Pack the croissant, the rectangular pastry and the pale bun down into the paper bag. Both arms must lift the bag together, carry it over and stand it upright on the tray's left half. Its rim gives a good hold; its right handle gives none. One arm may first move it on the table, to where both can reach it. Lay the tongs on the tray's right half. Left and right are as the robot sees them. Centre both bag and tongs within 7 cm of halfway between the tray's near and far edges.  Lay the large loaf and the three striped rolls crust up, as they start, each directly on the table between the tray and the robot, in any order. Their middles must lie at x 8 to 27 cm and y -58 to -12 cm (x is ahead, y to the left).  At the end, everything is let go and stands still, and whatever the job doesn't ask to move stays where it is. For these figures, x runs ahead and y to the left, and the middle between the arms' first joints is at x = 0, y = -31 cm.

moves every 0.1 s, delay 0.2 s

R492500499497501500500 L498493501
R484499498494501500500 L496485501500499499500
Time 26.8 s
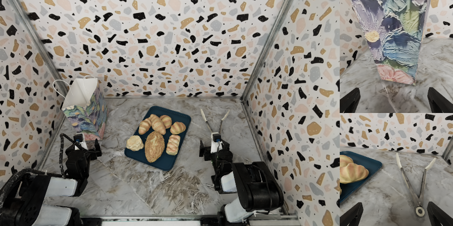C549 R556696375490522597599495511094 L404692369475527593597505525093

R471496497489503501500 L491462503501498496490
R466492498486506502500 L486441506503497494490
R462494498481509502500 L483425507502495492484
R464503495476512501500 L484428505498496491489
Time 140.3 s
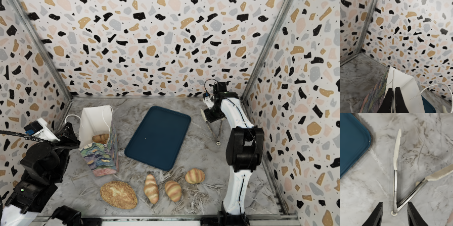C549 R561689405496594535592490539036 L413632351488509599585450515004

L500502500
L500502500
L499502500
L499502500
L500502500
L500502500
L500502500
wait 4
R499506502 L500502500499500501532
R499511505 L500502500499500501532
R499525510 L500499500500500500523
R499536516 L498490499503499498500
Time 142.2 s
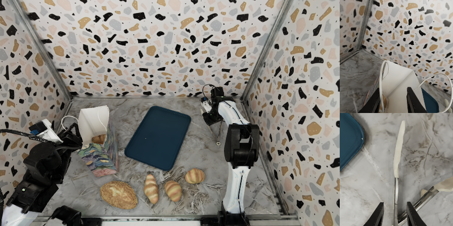C549 R560701408496595532592491539034 L414636350491513599587453514034

R502515510504500500500 L495488467501500499500
R502513509504500500500 L487489478500501500500
R502510507 L479493490498502502500
R502509504 L491496492497510503500
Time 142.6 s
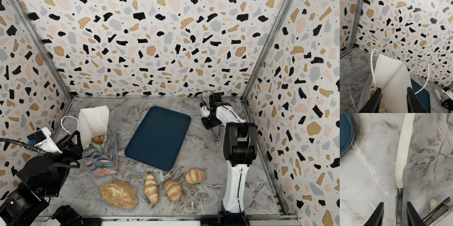C549 R560710409496594533592491539034 L418634341498511599588453507034

R502505503501500500494 L502494494497517504500
R503502503501500500494 L511491494498521504500
R502501502500500500489 L516489495500524504500
R502501501500500500492 L519489496500525504500
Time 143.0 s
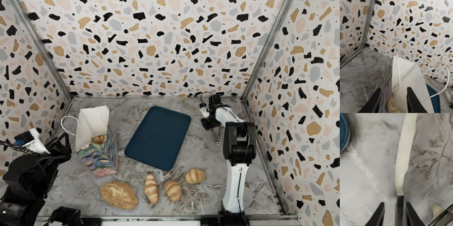C549 R560712410495594534592490539030 L409636340495517598589456513034

R502501501500500500486 L519490498500526504500
R502501501500500500490 L519489499500527505500
R502500501500500500491 L518489498499529506505
R502500501 L517489497499531508505
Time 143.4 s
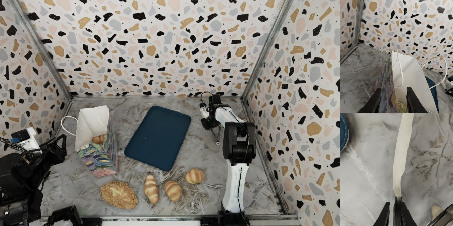C549 R560712410496594535592490539015 L407637339507522597591458503034

R501499501500500500490 L517489496500529508500
R501499501500500500492 L517491496501526507500
R500499501500500500493 L518492494502519505500
R500499501500500500493 L515490494503513504500
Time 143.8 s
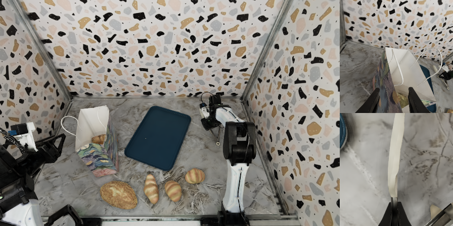C549 R561713410496594534592490539008 L407636340526528593591462486039

R500492501 L511490495504507503500
R500485501 L507490496503504502500
R500470501 L504490497503502501500
R500455501 L503491498503502501500
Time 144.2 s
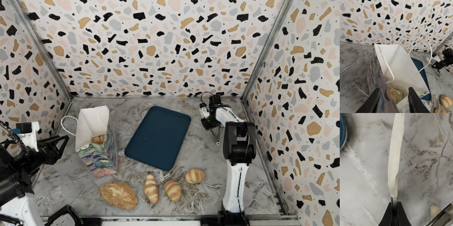C549 R561713410496594534592490539008 L410637340536528589590465475039

R500453501 L502491498
R500458499 L502494499
R500470495 L501497500
R499476495
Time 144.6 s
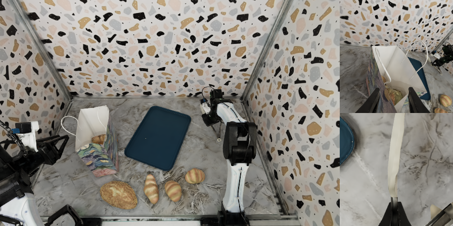C549 R561705411496594534592490539008 L411635339538527589590466472039

R499480497
R499479500504500500493
R499478502505500500493
R499478502505500500493
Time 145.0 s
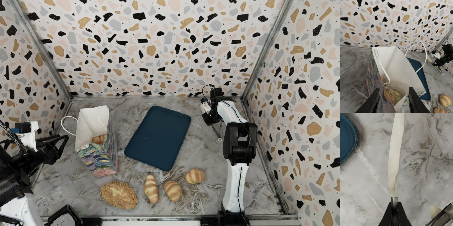C549 R561703410496595530592492539008 L411634339538526589590466472039

R499478502505500500493
R499480502505500500493
R499484502504500500493
R499492502
hold
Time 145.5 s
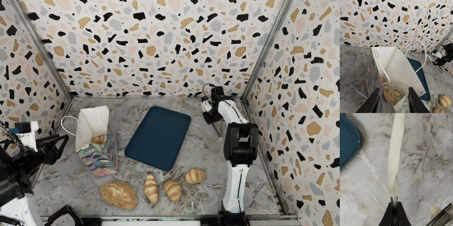C549 R561699410496594533592490539008 L411634339538526589590466472039

R499504500
R499505500
R499505500
R500505500
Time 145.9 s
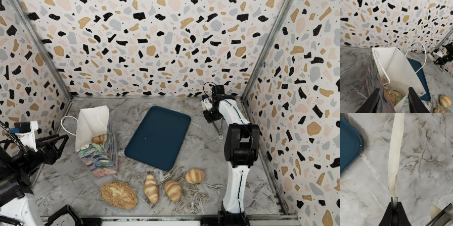C549 R561697410496593535592490538008 L411634339538526589590466472039

R500505500
R500504500
R500504500
R500505500
R500504500
R500504500
R500504500
R500504500
R500504500
R500504500
R500504500
R500503500
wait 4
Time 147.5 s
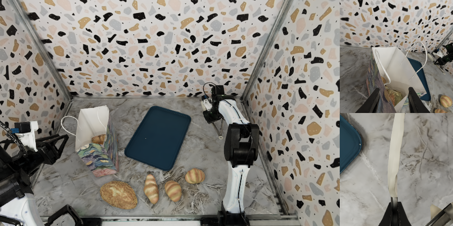C549 R561698410496594535592490538008 L411634339537526589590466472039

R493500499500502500493 L500504503
R485500499500504500493 L500508507499499500500
R467499497500510500493 L502512514
R447499495500515500493 L502512520
R430499493500521500493 L501507522
R424498492500525500493 L499502523502496501500
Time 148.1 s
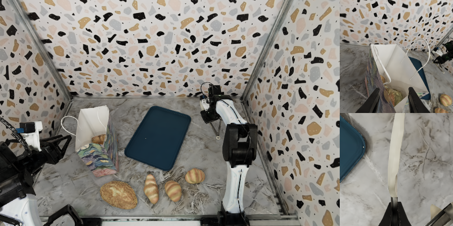C549 R556698410498594535593490535008 L412638341539528588589465471039

R426498492500530500493 L497497520503495501500
R431499491499533499493 L496497517502495500500
R437500489498534498493 L494497512502495500489
R441501486497534498493 L494496508501497500489
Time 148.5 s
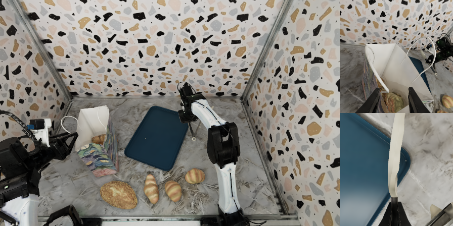C549 R526697409501593536598491520008 L415641346540528587589465471039

R461514483496528497493 L495497505501498500481
R481527481496523496493 L497497504501499500487
R502534481494517494493 L498497503501499500486
R514533492497513494493 L498497503501499500492
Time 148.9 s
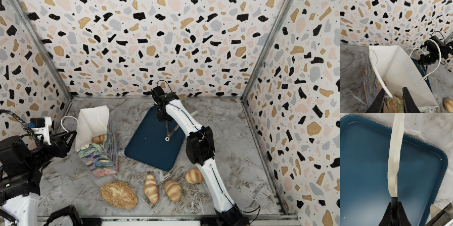C549 R501698408507593536600494497008 L414641348538528588590465473020

R515530496498508495493 L498497503501499500493
R512528498500505496493 L499498502
R509515502502504497493 L500498501501500500494
R508505505503503498493 L500498501501500501495
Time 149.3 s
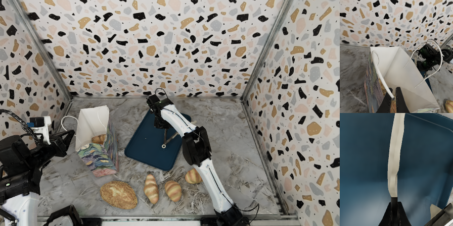C549 R501709404513595529599490488008 L413640349537528589590465474005

R508502503502503498493
R509502500501502498493
R509502499500502498525
R509502499500502498525
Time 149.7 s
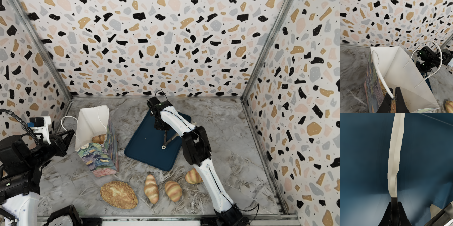C549 R501712405514594531599490486008 L413640349537528589590465474005

R508502498499502498519
R508501498
R508499498
R507499498
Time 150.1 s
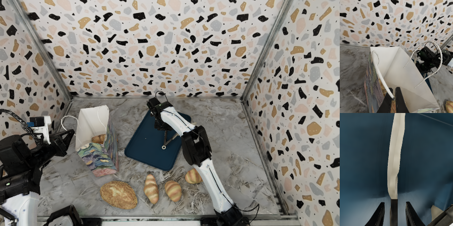C549 R501713405514594531598490486031 L413640349536528589590465474005

R505498498
R503497498
R501497498
R500496499
